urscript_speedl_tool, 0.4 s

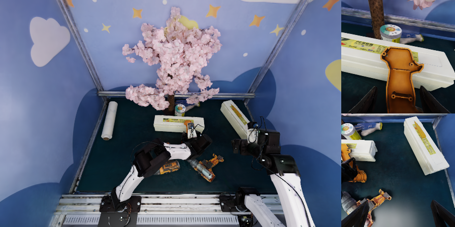R 371 654 356, 0 72 70, 100 1 0, 95. L 132 798 509, -8 36 93, 99 -10 12, 68. Camera 882, 1 77 64, 100 -1 0

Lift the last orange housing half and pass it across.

speedl(in_tool([-0.001, 0.000, 0.000, 0.00, -0.01, 0.00]), a=5) # right
rq_move(1) # right
speedl(in_tool([-0.001, 0.000, -0.001, 0.00, 0.00, 0.00]), a=5) # left
rq_move(105) # left
